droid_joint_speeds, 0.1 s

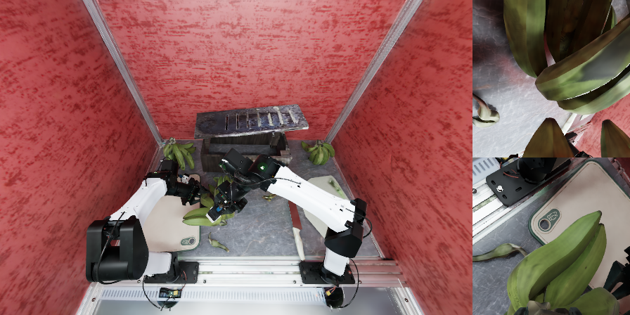R joints 57 110 116 -71 -33 -79, 160 115 258, -26 58 -77, 63 71 32, 22. L joints 3 84 56 -52 48 -36, 274 192 137, 15 -73 -67, 49 -53 69, 34. Camera -51 59 797, 63 -1 -77, 0 -100 1

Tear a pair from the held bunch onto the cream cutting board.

[0.00, 0.00, 0.00, 0.00, 0.00, 0.00, 0.87, 0.04, 0.02, 0.08, -0.02, 0.01, 0.07, 0.71]
